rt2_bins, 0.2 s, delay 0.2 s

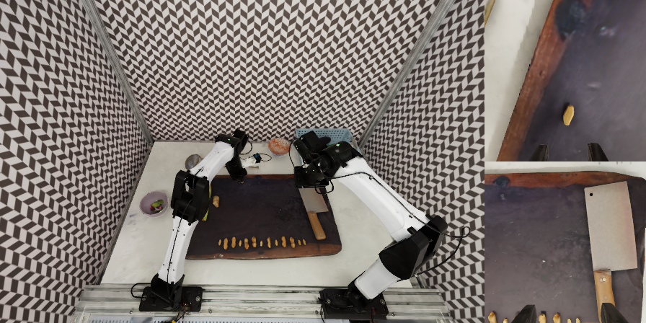R 326 -141 233, 34 1 -94, 4 -100 0, 50. L 452 91 81, 10 -15 -98, -90 -43 -2, 29. Camera -101 74 865, 63 0 -77, 1 -100 1

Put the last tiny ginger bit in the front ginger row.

0 128 128 128 128 128 128 122 127 128 128 128 128 128 180
